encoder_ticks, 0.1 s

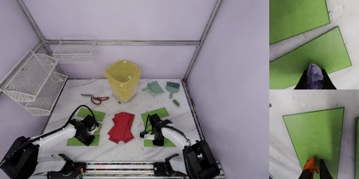R joints 22 73 34 -51 -1 -60, 159 -238 19, 0 0 -100, 99 -14 0, 14. L joints -29 76 36 -51 -1 0, 156 216 18, -1 1 -100, -50 -87 0, 19. Camera -109 -81 905, 63 -1 -78, 0 -100 1
2295,2879,2432,1468,2041,1364,14,1714,2911,2457,1464,2040,2045,19

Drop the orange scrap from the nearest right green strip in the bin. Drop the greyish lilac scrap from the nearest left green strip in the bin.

2294,2834,2515,1334,2041,1362,0,1712,2868,2541,1330,2041,2044,0
